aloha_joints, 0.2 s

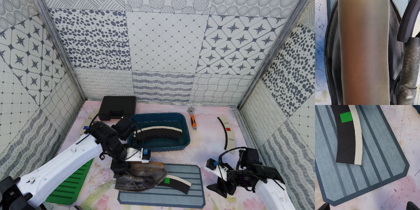R joints -9 57 42 -63 -37 -73, 186 -228 120, 22 57 -79, 93 -37 -1, 79. L joints -34 82 77 -77 11 53, 202 130 178, -3 -26 -97, -100 -3 4, 33. Camera -55 14 820, 69 1 -72, 4 -100 2
[-0.597, 1.427, 1.344, -1.351, 0.197, 0.926, 0.35, -0.151, 1.003, 0.725, -1.100, -0.637, -1.274, 0.84]

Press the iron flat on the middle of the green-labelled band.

[-0.726, 1.528, 1.411, -1.361, 0.142, 0.808, 0.00, -0.151, 1.003, 0.725, -1.100, -0.636, -1.274, 0.84]
